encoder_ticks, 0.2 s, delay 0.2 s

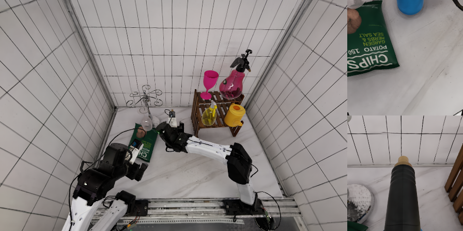R joints 57 119 98 -17 55 30, 400 72 226, 94 -5 -35, -4 -100 3, 80. L joints -21 38 64 -76 2 8, 147 239 268, 58 -27 -77, -49 -87 -6, 93. Camera -117 84 894, 65 -2 -76, -1 -100 2
2695,3398,3163,1858,2669,2393,80,1806,2479,2780,1179,2076,2138,93

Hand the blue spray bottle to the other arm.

2674,3420,3194,1890,2633,2357,80,1806,2480,2780,1179,2076,2138,92
